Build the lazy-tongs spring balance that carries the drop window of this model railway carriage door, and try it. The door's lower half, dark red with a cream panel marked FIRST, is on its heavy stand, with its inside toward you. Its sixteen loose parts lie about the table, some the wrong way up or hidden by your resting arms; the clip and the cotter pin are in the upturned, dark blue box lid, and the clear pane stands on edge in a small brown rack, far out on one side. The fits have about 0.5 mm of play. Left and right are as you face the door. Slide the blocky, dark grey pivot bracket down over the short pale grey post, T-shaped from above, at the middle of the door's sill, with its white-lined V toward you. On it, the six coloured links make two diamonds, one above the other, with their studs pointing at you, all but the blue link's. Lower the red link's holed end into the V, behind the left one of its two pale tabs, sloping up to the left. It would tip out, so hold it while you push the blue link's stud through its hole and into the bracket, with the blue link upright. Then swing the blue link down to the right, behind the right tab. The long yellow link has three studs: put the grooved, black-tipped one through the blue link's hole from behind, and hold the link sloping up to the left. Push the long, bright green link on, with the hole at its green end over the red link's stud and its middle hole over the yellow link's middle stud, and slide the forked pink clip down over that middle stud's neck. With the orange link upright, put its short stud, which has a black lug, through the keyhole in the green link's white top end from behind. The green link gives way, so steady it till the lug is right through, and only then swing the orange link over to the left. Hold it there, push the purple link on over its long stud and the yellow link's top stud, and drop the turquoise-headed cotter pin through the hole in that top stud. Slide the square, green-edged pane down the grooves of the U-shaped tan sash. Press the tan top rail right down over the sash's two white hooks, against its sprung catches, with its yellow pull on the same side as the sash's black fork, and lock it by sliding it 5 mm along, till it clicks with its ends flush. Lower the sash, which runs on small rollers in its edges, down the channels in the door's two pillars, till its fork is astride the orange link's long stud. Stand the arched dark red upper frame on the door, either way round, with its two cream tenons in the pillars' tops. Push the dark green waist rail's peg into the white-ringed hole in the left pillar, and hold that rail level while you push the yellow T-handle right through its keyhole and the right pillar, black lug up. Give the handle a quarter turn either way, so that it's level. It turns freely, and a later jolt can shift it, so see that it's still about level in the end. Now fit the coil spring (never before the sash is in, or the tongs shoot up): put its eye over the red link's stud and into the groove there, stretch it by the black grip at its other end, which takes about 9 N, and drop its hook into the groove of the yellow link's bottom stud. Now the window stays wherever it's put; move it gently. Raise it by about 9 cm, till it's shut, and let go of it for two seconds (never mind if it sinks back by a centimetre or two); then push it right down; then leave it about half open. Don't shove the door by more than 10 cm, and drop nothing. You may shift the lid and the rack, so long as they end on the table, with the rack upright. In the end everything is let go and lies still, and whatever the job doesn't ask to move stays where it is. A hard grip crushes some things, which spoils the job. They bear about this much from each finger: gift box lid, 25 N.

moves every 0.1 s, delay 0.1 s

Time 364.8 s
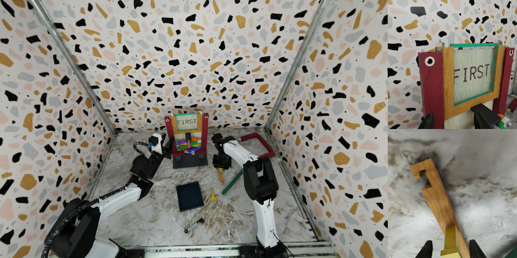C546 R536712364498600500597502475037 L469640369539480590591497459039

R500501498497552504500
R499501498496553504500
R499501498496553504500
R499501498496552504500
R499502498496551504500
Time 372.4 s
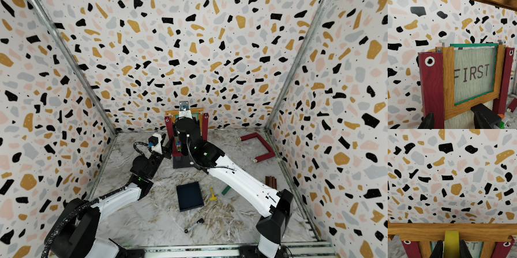C546 R489608374487507599599500513016 L469640369539480590591497459039

R497508528
R493516530
R491518523497499497490
R491518519498498498490
R493516516498498498490
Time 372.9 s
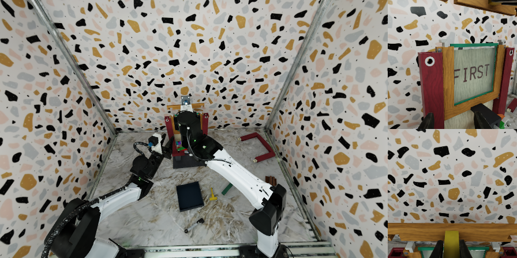C546 R490608382488506599599502512016 L469640369539480590591497459039

R495514514
R496516514
R495517512
R495515510
R495519510
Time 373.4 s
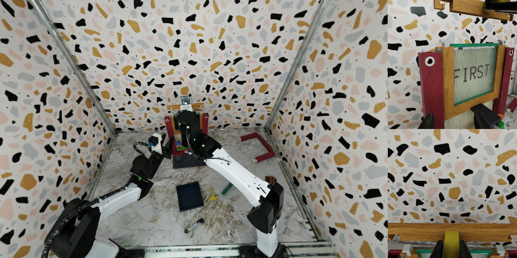C546 R489609384488506599599502512016 L469640369539480590591497459039

R495524510498499498490
R495525509497499498490
R496522508498499498490
R497518508
R497516507
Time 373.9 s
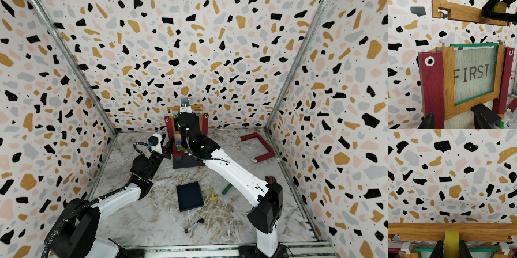C546 R489613385488506599599502512016 L469640369539480590591497459039

R498513507
R498511506
R498511506
R498512506498499498490
R498513506498499498490
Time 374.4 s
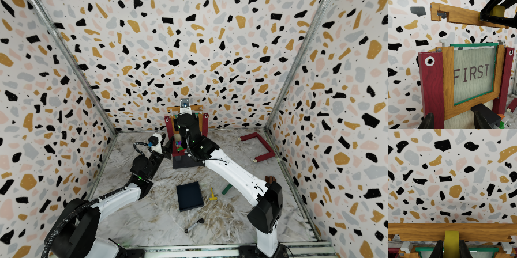C546 R488613385487506599599502513016 L469640369539480590591497459039

R498512506498500498490
R498511505
R497508503
R498506502
R499503501
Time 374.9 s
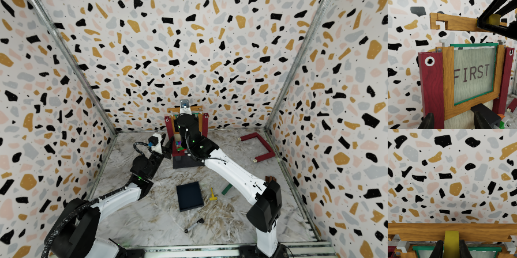C546 R488616386487507599599501513016 L469640369539480590591497459039

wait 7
R501500500499500500490
R501501500498500500490
R501502500497500500490
R502501500497500501490
R503498500497500502490
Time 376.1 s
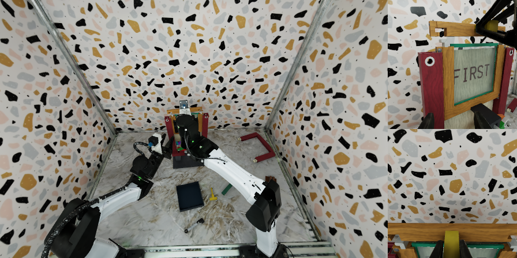C546 R488618386487510599599499513016 L469640369539480590591497459039

R503496500498500503490
R503496500
R502497500
R501498500
R501498499
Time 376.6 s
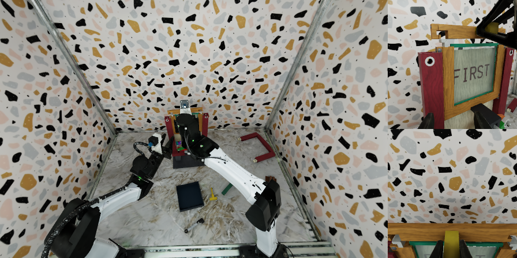C546 R488618387487512599599500513016 L469640369539480590591497459039

R501498500
R501498499
R501499499
hold
hold
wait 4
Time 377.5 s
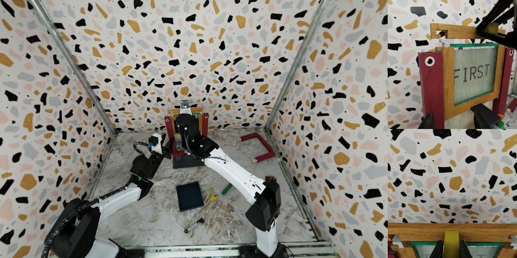C546 R488619387487512598599501513016 L469640369539480590591497459039

R501498500
R501497500
R501497499
R501497499
R501497499
R501497499
R501498499
R501498499
R501497499
R501497499
R501497499
R501497499
R501497499
R501497499
R501497499
R500497499
R500497500
R500498500
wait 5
R500500500
hold
R500501500
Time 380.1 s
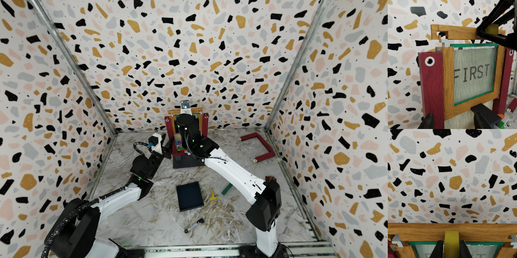C546 R488619386487512598599502513016 L469640369539480590591497459039

R501503499
R500504499
R500505500
R500505500
R499506500
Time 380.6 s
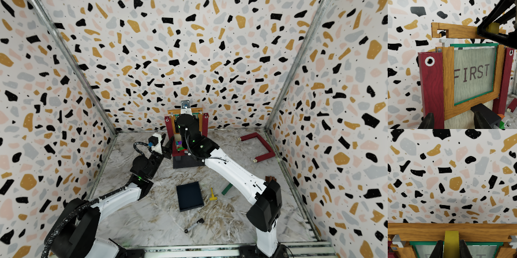C546 R489618386487511599599502513016 L469640369539480590591497459039

R499506500
R499506499
R498506499
R498507498
R497506498
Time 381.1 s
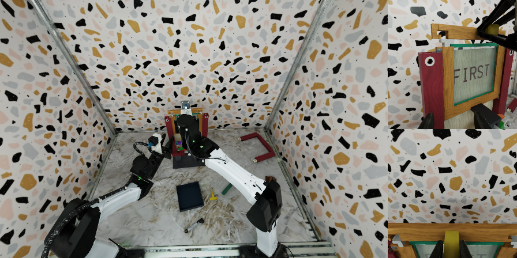C546 R488619386487511599599502513016 L469640369539480590591497459039

R497506498
R498506499
R499506499
R499506499
R499505499
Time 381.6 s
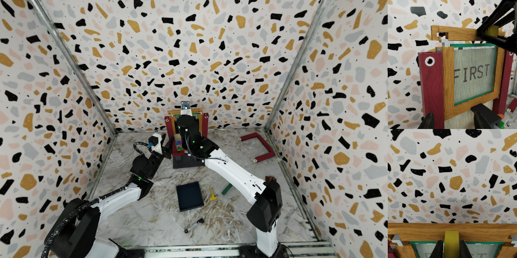C546 R488620386487511599599502513016 L469640369539480590591497459039

R500504500
R501502500
R501501501
R502501501
R501501501
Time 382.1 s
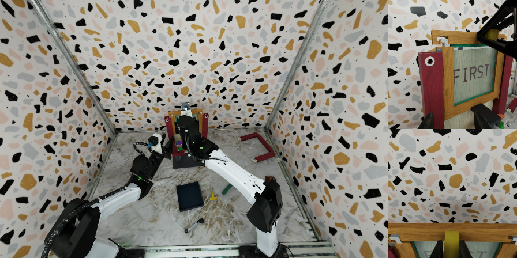C546 R488621386487512598599502513016 L469640369539480590591497459039

R500501501
hold
R500501501
R500501501
R499501502
R499501502
R500501502
R499502501
R499502501
R498502500
R497503499
R497503499
R498504500
R499504500
R499504500
R499505500
R499504500
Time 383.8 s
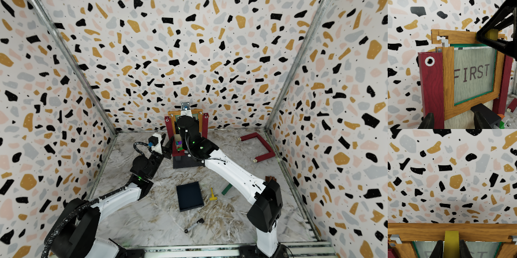C546 R488621386487511599599502513016 L469640369539480590591497459039

R499504500
R499504500
R499504500
R499504500
R499504500
R499504500
R499504500
R499504500
R499504500
R500503500
R500503500
hold
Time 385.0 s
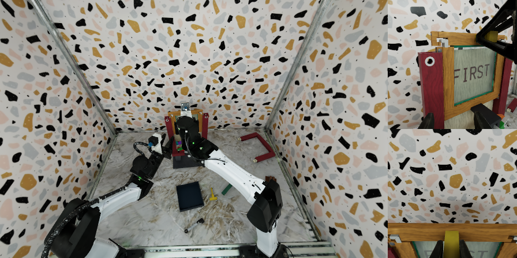C546 R488621386487511599599502513016 L469640369539480590591497459039

hold
R500502500
R500503500499499499490
R499506500498499498490
R499509500498499497490
R499512500497499497490
R499515501496499496490
R499518501495499495490
R499521501494499495490
R499524501493499494490
R499527501493500493490
R499530501492500492490
R498533501491499492490
R497536501490499491490
R497539502489499490490
R497542502489499490490
R497544502488499489490
R497544502488499489490
R497547502487499489490
R497550502487499488490
R497551502487499488490
R497552502486499487490
R497552502486499487490
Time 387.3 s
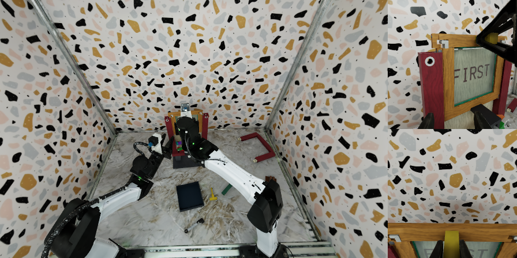C546 R488622386487511599599501513016 L469640369539480590591497459039

R497552502486499487490
R497551502486499487490
R497551502486499487490
R497551502486499487490
R497551502486499487490
R497551502486499487490
R497551502486499487490
R499551504486500487490
R502551505486501487490
R505550505486502487490
R507550506487502487490
R508550506487503487490
R510550506487503487490
R513549506487504487490
R516549507487506487490
R519548508487507487490
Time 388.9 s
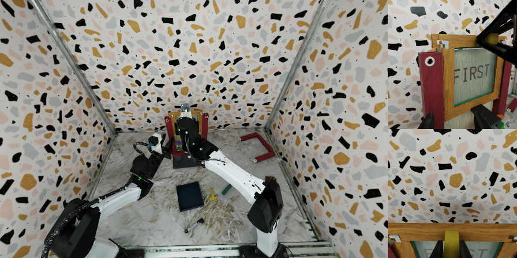C546 R488622386487511599599502513016 L469640369539480590591497459039

R522548508487508487490
R522548508487508487490
R524548509487508487490
R526547510487509486490
R526547510487510486490
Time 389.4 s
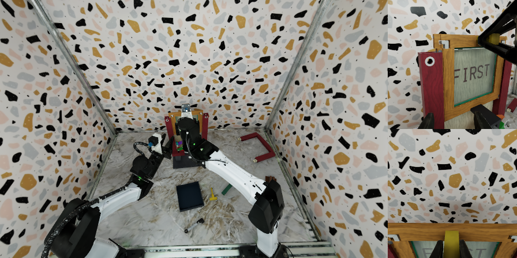C546 R489622386487510599599502513016 L469640369539480590591497459039

R526547511487510487490
R524547510487509487490
R524547510487509487490
R524547510487509487490
R524547510487509487490
R524547510487509487490
R524547510487509486490
R524547510487509486490
R524547510487509486490
R523545510487509487490
R522543509488509488490
R520539508489508489490
R518535508490507490490
R515531507491506491490
R513527506492505492490
R511523505493504493490
R508518504494503494490
R506514503495502495490
R504511502496501496490
R502507501497500497490
R500504500498499498490
R499502500
R499500500499499499490
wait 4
R501501501499500499514
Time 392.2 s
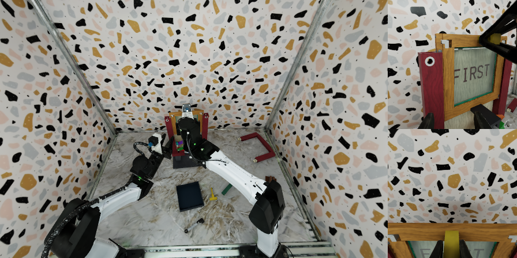C546 R490622386488510599599502512016 L469640369539480590591497459039

R500501500499500499514
R500501500499500499511
R500495501
R499493501
R499492501502500503500
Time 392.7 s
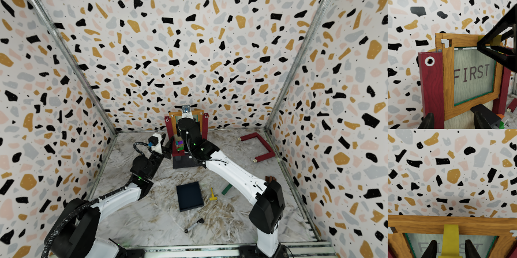C546 R490624386488514598599499512029 L469640369539480590591497459039

R499494501
R499496501
R499498501
hold
hold
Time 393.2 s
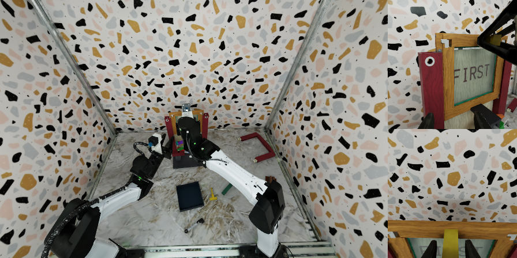C546 R490622386488512598599500512029 L469640369539480590591497459039

hold
hold
hold
R499502501
R499502501
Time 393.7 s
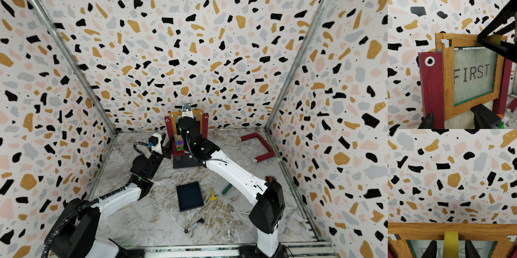C546 R490622386487512599599501512029 L469640369539480590591497459039

R499502496
R500500492
R504499482
R507499472
R518503460497504502500
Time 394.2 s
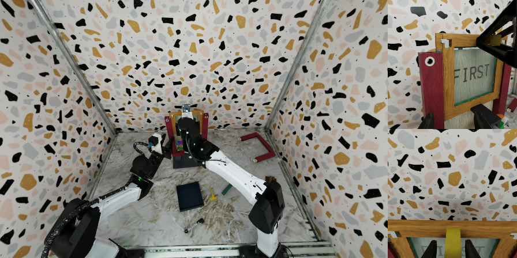C546 R489624385487513598599501513029 L469640369539480590591497459039

R530500453495508505500
R551507452490515509500
R567521454485520510500
R580535461480524510500
R585545466476527509500
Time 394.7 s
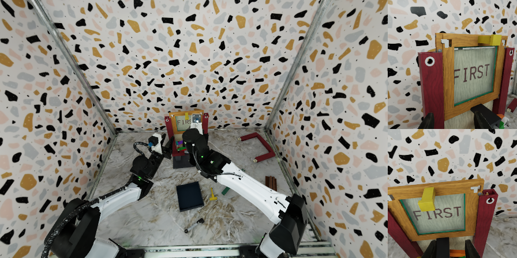C546 R501627369494522597599511503029 L469640369539480590591497459039

R588548475474528509519
R589549481472529510519
R587548488472528510510
R582544493473526512500
R576542500475524513500
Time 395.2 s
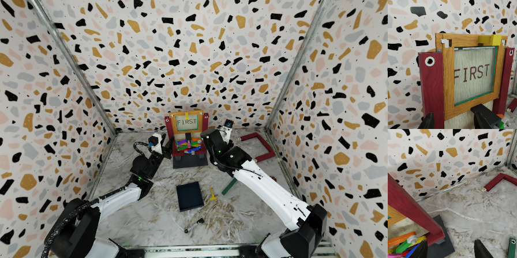C546 R532641366521549585591522465047 L469640369539480590591497459039

R569547505474522513500
R564554509474520512500
R561555510475519512500
R559555509476518512500
R557554509478517511500
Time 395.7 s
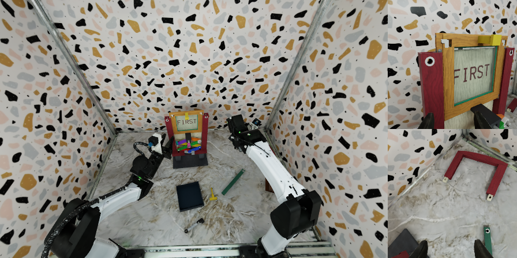C546 R562657375534573559569523432047 L469640369539480590591497459039

R554556507479516511500
R553558505480515510500
R551559503481514510500
R551560501481514509500
R548559498482513509500
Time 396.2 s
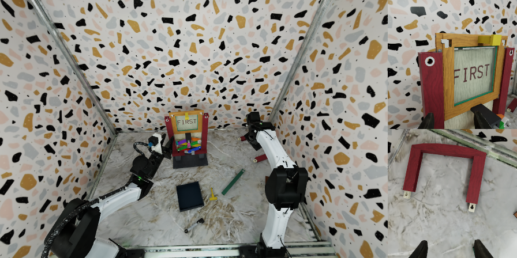C546 R586679384534588534548515413047 L469640369539480590591497459039

R546558496483512508500
R535548492485509507500
R525537490487507506500
R510520487490503504500
R501508486492501502500
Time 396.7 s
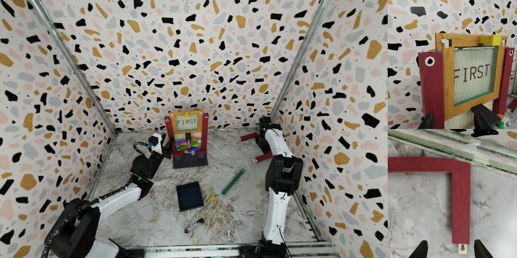C546 R605699388530594517532507406047 L469640369539480590591497459039

R496502485493500501500
R497502486493500501500
R497501486493500501500
R497502486493499500500
R497504487493499500500
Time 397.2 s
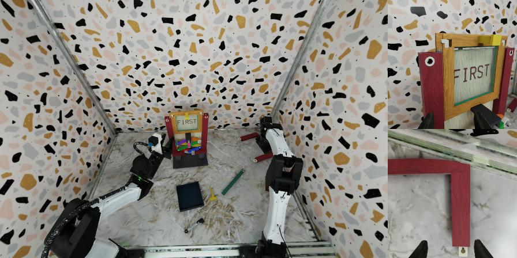C546 R605699388529594516531507405047 L469640369539480590591497459039

R498504490495499500500
R499503493496500500500
R499503496
R500502498
hold
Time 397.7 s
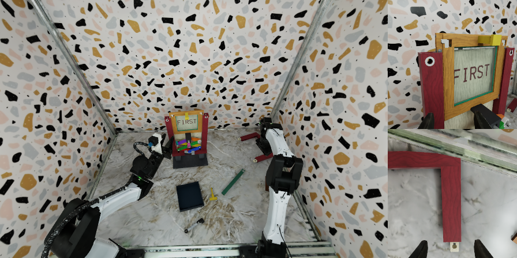C546 R604700385528595511531502405047 L469640369539480590591497459039

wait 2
R501499501
R502499501
R501499501
R501499501
R501499501
hold
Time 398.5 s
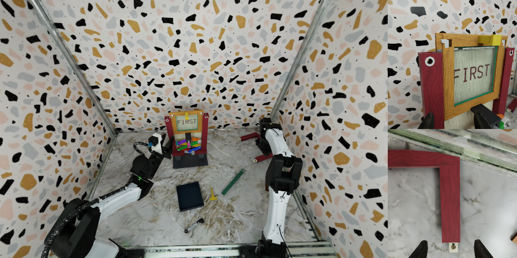C546 R604701385528595511531501405047 L469640369539480590591497459039

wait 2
R501505503502499500500
R503510505
R504522505
R506528505
R505528503
R505528502
R505524501
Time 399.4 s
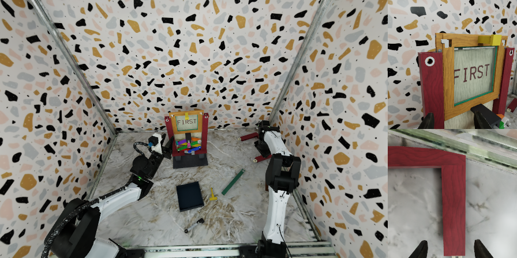C546 R604707386529595512532502405047 L469640369539480590591497459039

R506521501
R506519500
R506517500
R505516499
R504515498499499501500
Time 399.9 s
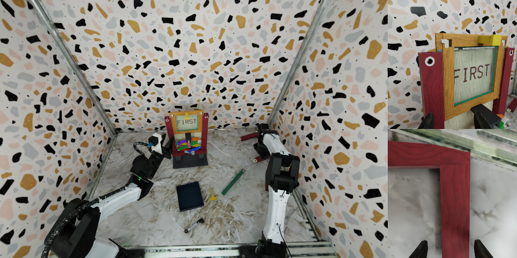C546 R605713386529595513532503405047 L469640369539480590591497459039

R504516497
R504515497
R504515497
R503512497
R503509497
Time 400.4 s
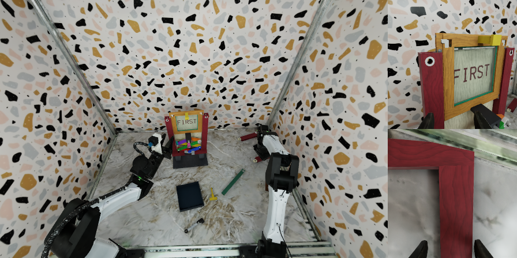C546 R606716387529595513533503405047 L469640369539480590591497459039

R502508496
R502507496
R502507496
R502507496
R502506496498500501470
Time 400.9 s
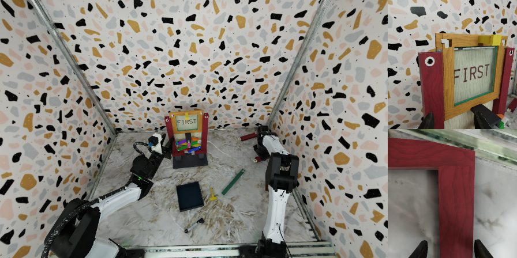C546 R606717387529595512533502406047 L469640369539480590591497459039

R501504498499500501470
R499503499499500501484
R499502500500500501489
R499502500500500501489
R499502500500500501488
R499502500
R499502500
R499502500
R499502500
R499502500
R499502500
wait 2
R496498499
R492495498499499500490
R487484496
R481474494
R476457492502497500490
R470441489504494499490
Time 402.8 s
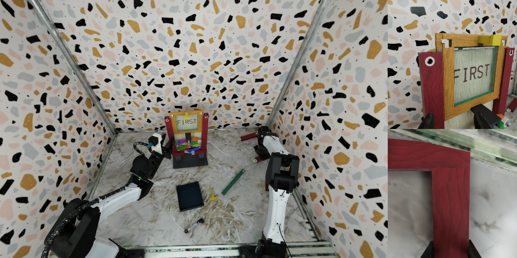C546 R606718386529595511532501405030 L469640369539480590591497459039

R469420486510486496490
R476403488517481492490
R482392490525476488490
R486388494530474486490
R482391495531473485490
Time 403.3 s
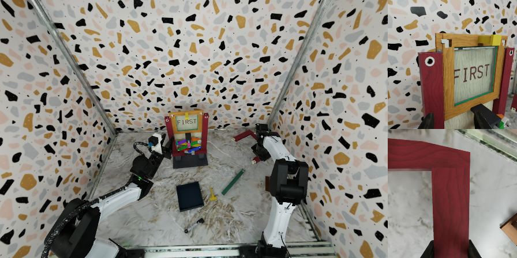C546 R596697375527594521550505414030 L469640369539480590591497459039

R478395496532472484490
R472397498533472484490
R469397498534472484490
R464395501536473483490
R461394502538474484490
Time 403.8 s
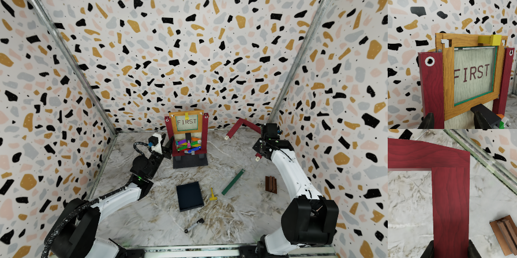C546 R587668369526579556578518440030 L469640369539480590591497459039

R455394503540476484490
R453393504541478485490
R449393505543480485490
R448392504544483486490
R447394504545486488490
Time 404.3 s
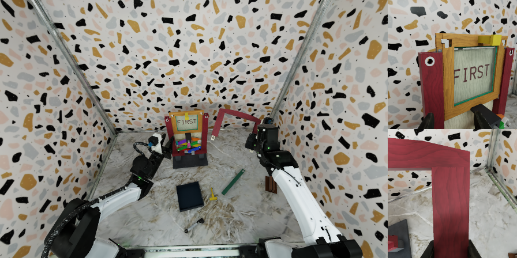C546 R567642369512551585596517477030 L469640369539480590591497459039

R447393503547489490490
R446395503547492493490
R446396502548494495490
R445401504546496498490
R444408505544497500490
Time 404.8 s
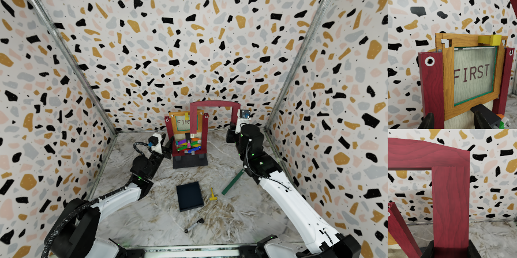C546 R540621374495514599600505505030 L469640369539480590591497459039

R446416505541498502490
R449413503540499505490
R463415498535500509490
R476420494530501511490
R495427486524502512490
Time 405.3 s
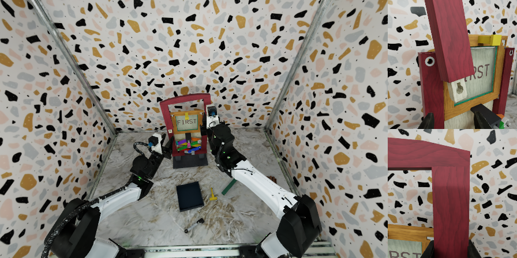C546 R513614383484489598599492515030 L469640369539480590591497459039

R507434483520503513490
R512440481517502512490
R512444481515502512490
R511447482514501512490
R511448482514501512490
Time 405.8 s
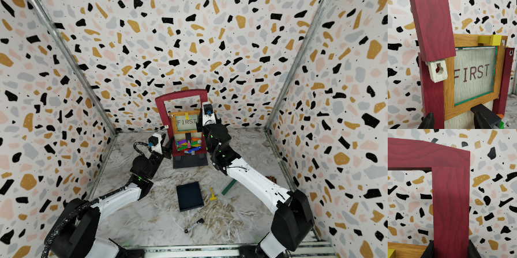C546 R510610384485481597599492513030 L469640369539480590591497459039

R510452483513501511490
R508463485510500509490
R507475488506500506490
R505485492503500504490
R502494496
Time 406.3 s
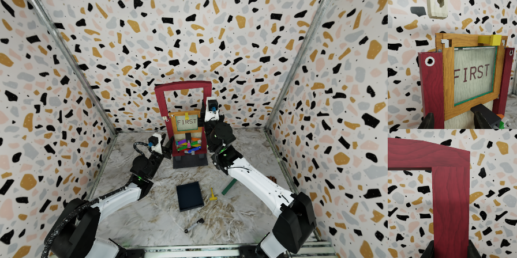C546 R513597380489469594599499512030 L469640369539480590591497459039

R499502500
R497507502
R498508503
R498508503
R498508503
R498508503
R498507503
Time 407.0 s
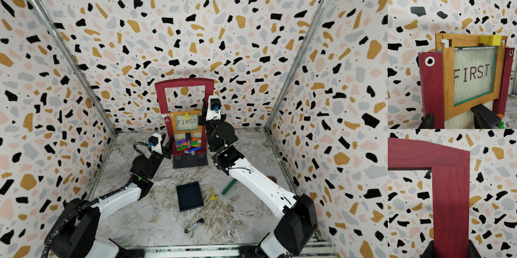C546 R513595379490467594599502512030 L469640369539480590591497459039

R498506502
R499505502
R499504502
R499503501
R499503501
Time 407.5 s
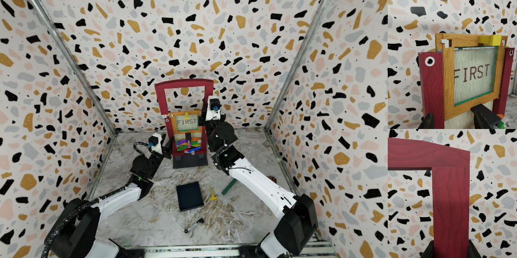C546 R513596380489468594599501511030 L469640369539480590591497459039

R499503501
R499503501
R500503505
R501504509
R500504516
R498505522
R498503526
R498500526
R498497522
R498496519503499501490
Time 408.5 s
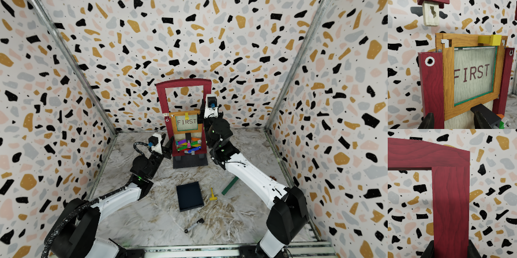C546 R512600387490471595599500510030 L469640369539480590591497459039

R498498516
R498500514
R500500510503499501490
R501498507504499501490
R502493503504499502490
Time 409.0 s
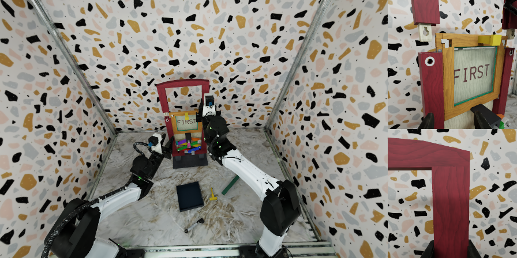C546 R511604393490472596599499510030 L469640369539480590591497459039

R502495502505499502490
R501499502504499502490
R501500503504499502490
R501504503
R501506504
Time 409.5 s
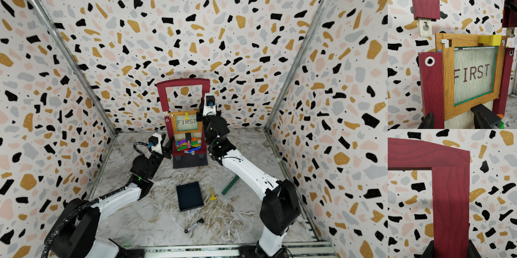C546 R512603393490470595599500510030 L469640369539480590591497459039

R500506504
R500504504
R501502504
R501503504
R500503504
